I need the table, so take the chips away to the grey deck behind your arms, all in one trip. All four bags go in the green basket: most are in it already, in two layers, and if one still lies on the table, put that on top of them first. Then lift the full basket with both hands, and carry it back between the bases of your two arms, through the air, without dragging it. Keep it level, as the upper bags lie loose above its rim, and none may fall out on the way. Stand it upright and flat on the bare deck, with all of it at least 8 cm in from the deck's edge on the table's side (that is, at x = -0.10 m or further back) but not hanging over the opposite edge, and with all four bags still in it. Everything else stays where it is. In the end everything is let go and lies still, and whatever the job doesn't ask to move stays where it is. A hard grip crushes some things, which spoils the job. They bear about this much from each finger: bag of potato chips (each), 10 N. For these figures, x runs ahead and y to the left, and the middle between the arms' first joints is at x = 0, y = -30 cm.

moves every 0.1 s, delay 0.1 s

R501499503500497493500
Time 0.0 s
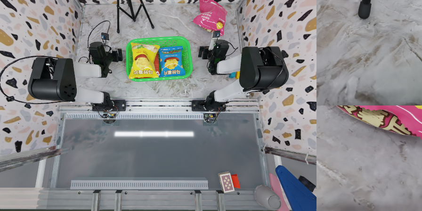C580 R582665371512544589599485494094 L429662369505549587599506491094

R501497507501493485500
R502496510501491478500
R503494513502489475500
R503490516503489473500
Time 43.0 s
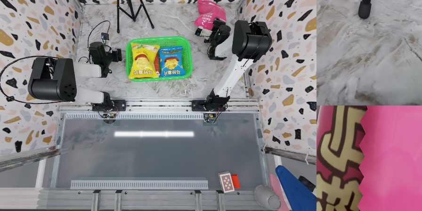C580 R588658406503522598510403521082 L429662369505549587599506491087

R501487501
R501487502503500500500
R501487502
R501487502503500500500
R501488502503500500500
R501490502
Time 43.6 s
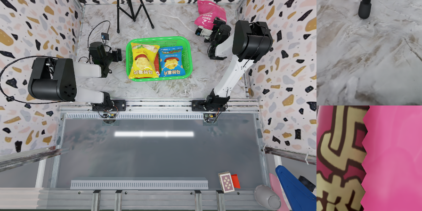C580 R588657406503522598510403521082 L429662369505549587599506491087

R501494502
R501497501
R501497501
R501498501
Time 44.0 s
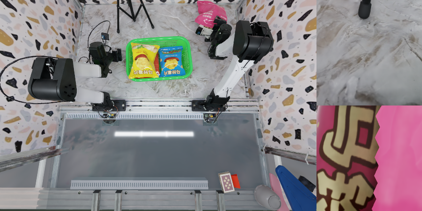C580 R588656406503521598510403520081 L429662369505549587599506491087

R500498501
R500498501
hold
hold
hold
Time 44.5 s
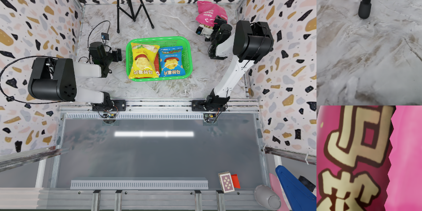C580 R589655407504519598510402519081 L429662369505549587599506491087

hold
R500502501
R500502501
R500500500
R500499498
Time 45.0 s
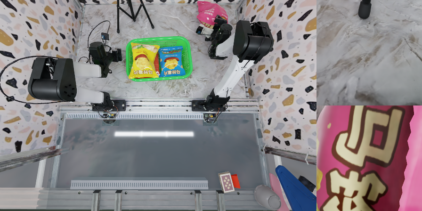C580 R589654407504519598510402518081 L429662369505549587599506491087

R500496496
R500494494
R500498494
R500505494497500500500
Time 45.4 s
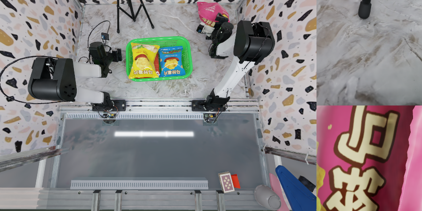C580 R589650407504516599509402515081 L429662369505549587599506491087

R500512494495500500500
R500514494495500500500
R500514494495500500500
R500513494495500500500
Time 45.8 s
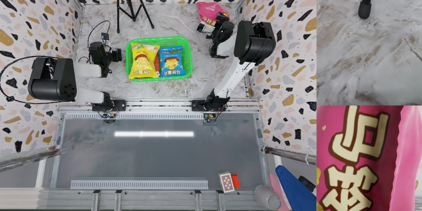C580 R589649407503516599509402515081 L429662369505549587599506491087

R500511495496500500500
R500507497
R500504498
hold
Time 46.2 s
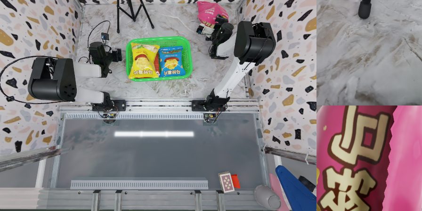C580 R588652405503519598510402519081 L429662369505549587599506491087

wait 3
R500502500
R500505500
R500506500
R500508501500500500514
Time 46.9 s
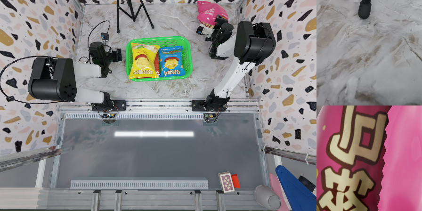C580 R588653405503520598510402519081 L429662369505549587599506491087

R500511501500500500514
R500511501500500500508
R500511501
R500510501
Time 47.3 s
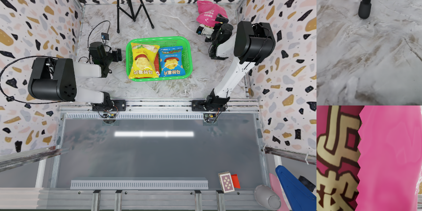C580 R589653405503519598510402519094 L429662369505549587599506491087

R500509501
R500509501
R500509501
R500508500
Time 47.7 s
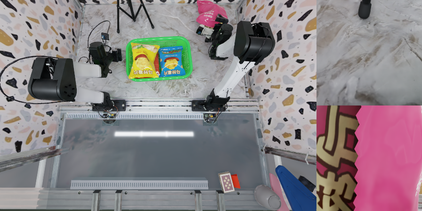C580 R589654405503519598510402519094 L429662369505549587599506491087

R500504500
hold
hold
hold
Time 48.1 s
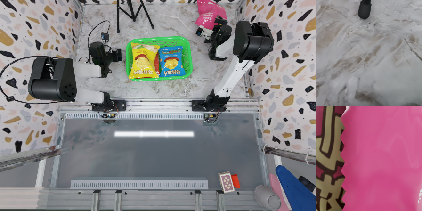C580 R589655405503519598510402519094 L429662369505549587599506491087

hold
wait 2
R500505501500498500500
R500508503500497500500
R500508503500497500500
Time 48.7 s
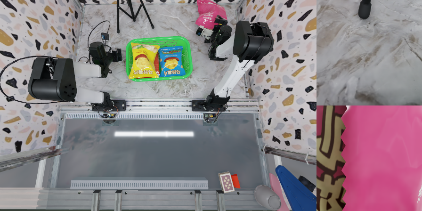C580 R589656405503519598510402519094 L429662369505549587599506491087

R499504505500496499500
R499499508501496499500
R499497510502496499500
R499497511502497499500
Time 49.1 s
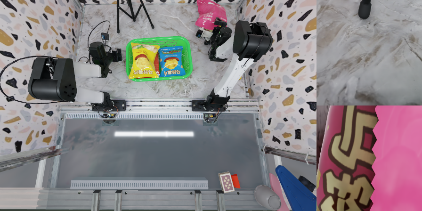C580 R589659406500520598510403520094 L429662369505549587599506491087

R499498512
R499497510
R499498508
R499499505
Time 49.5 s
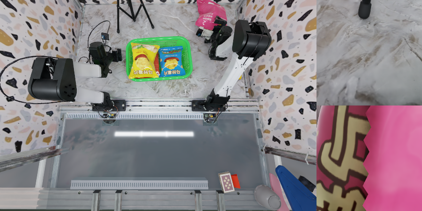C580 R589659408498519598509402519094 L429662369505549587599506491087

R500499504
R500499504
R500499504
R500500503
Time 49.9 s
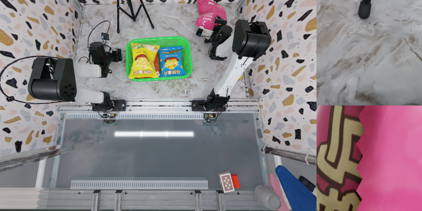C580 R589658409498518598509402518094 L429662369505549587599506491087

R499501502
hold
hold
hold
